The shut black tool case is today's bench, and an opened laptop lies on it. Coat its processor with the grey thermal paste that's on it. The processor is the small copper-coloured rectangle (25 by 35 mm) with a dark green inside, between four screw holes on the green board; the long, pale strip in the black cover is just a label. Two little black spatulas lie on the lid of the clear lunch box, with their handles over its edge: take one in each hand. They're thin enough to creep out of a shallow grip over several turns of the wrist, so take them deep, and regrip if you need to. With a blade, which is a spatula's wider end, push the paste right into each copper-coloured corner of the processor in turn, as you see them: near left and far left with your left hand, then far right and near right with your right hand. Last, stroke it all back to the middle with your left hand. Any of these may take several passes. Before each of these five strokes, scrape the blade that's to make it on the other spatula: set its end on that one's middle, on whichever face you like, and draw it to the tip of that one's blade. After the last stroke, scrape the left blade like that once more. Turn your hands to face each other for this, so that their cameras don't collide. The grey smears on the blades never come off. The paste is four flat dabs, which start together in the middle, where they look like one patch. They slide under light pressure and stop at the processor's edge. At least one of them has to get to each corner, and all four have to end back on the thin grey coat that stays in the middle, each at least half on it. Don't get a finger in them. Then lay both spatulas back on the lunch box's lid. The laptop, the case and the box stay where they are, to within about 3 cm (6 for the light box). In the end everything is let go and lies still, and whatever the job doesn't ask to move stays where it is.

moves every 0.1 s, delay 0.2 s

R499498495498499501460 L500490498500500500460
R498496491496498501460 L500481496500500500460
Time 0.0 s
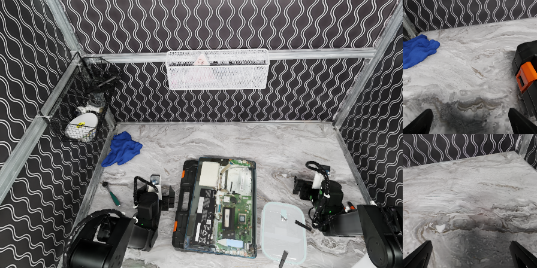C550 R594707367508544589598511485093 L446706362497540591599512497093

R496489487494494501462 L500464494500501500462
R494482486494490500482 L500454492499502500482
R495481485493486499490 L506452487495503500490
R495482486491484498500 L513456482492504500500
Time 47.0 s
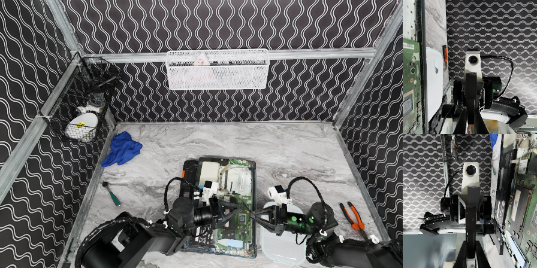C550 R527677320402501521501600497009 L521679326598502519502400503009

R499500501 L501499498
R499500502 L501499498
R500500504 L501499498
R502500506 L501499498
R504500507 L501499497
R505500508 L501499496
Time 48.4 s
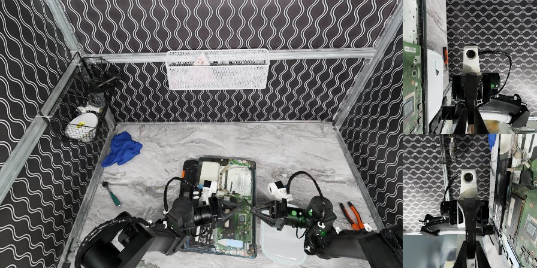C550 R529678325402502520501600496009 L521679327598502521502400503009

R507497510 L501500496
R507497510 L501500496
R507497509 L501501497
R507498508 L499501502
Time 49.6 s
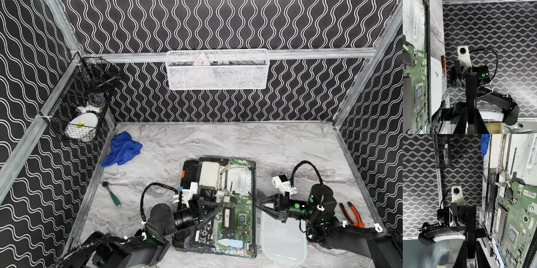C550 R533680331403510522511599500009 L504673327594498533499400498009

R503519487512494478492 L475518513492487503491
R504520487513492476492 L485518509492491503491
R505521486516490473492 L490518507492493502491
R506521484518487470492 L491518508492493502491
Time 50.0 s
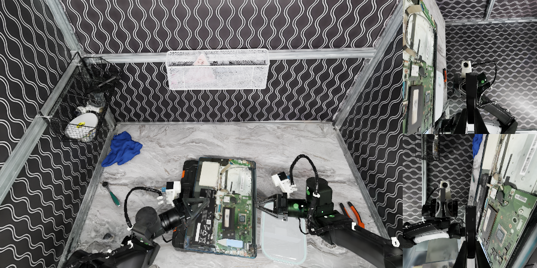C550 R533682330405525521528595514009 L494672330589497545499400497009

R508520483522482465492 L491517508493493502491
R510519483524478462492 L491516508493493502491
R512517484525473459492 L492515507494494502491
R513519484524469458492 L495511505495495501491
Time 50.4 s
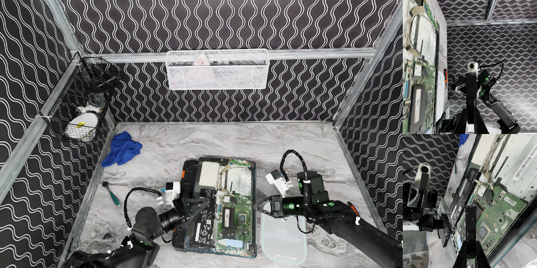C550 R533685330414547518550578538009 L493673330589499546499400498009

R514520485521466457492 L497507503497497501491
R515519485518463457492 L499503502
R515515486515460458492
R515512488512459459492
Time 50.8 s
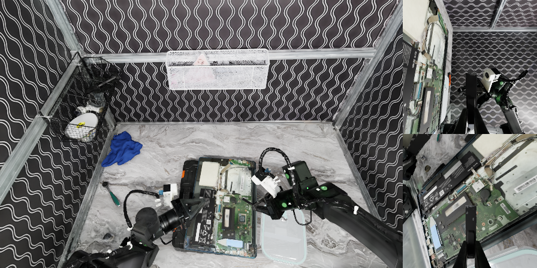C550 R532686330433573514557539572009 L492676332586502551501400503009

R514511489508457460492
R514511490504456461492 L501498499
R512510493501457466492 L501498499
R511509494498460470492 L501498499
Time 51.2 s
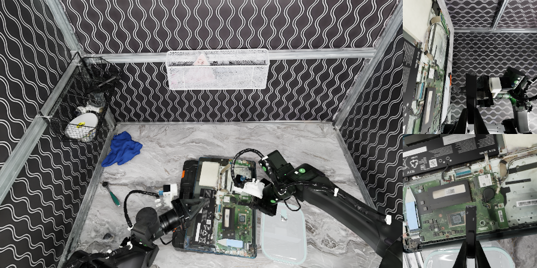C550 R530686331460591507530506595009 L492677332586503551502400504009

R511512492496469478492 L501498500
R509515489494478485492
R512513486493487490492 L501498499
R511508486493493494492
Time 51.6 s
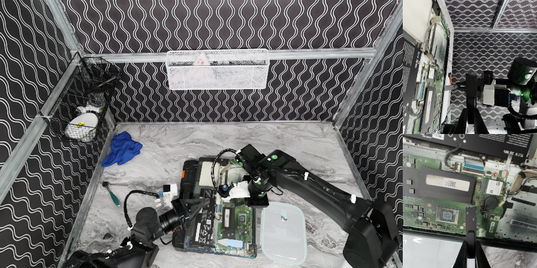C550 R528689335482598503495496600009 L492677332586503551501400504009

R510504487494496496492
R509502487494498497492
R508502487494499497492
R508502487494499497492
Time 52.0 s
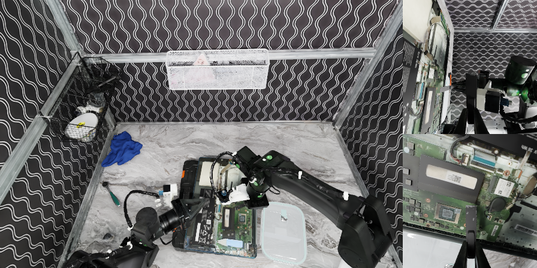C550 R529691334487599501487497599009 L492677332586503551501400504009

R507502488494499498492
R505501491495499499492
R503501493496500500492
R501501496
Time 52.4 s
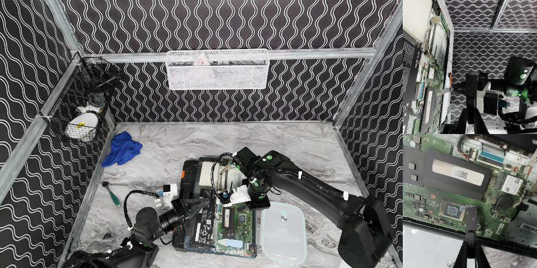C550 R530691332489599499485500599009 L492677332586503551501400504009

R500501498
hold
hold
hold
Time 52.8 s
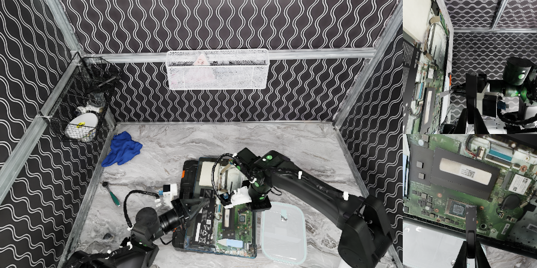C550 R530691331489599496485502599009 L492677332586503551501400503009

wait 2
R501503500
R501507500
R500510500
R499509502
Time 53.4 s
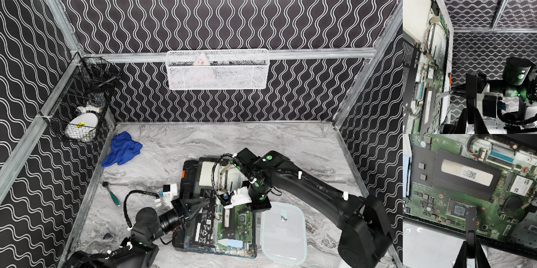C550 R530692330489599495485504599009 L492677332586503551501400503009

R497506504
R497504505
R498503504
R499503503
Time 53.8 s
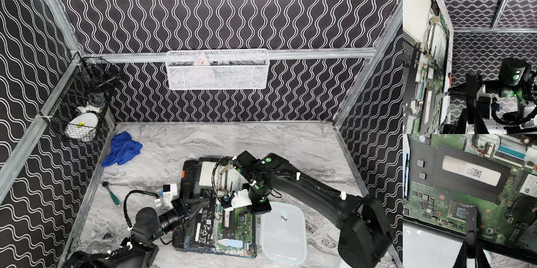C550 R531694330489599494485505599009 L492677332586503551501400503009

R501502503
R502502503
R503503502
R505502502
R507502502
R509501502
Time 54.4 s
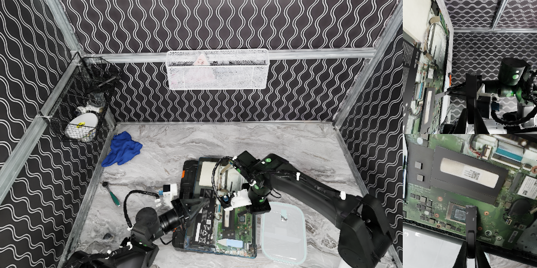C550 R530694330488599494485504599009 L492677332586503551501400503009

R511500502
R513500502502500497492
R515499502503500497492
R516499501502500496492
